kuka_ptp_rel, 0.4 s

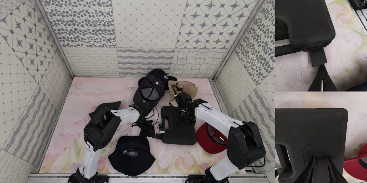R joints 22 93 65 -52 11 26, 309 -218 81, 22 -12 -97, -12 -99 10, 32. L joints -41 119 76 -36 36 61, 240 -39 20, -28 -55 -78, -94 31 12, 2. Camera -109 69 884, 63 -1 -78, 0 -100 1

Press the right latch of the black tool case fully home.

R: PTP_REL {A1 0.00, A2 0.04, A3 0.20, A4 -0.22, A5 0.20, A6 0.01}
R: GRIP(32.3)
L: PTP_REL {A1 -0.45, A2 0.68, A3 0.68, A4 -0.70, A5 -0.33, A6 -0.23}
L: GRIP(1.7)
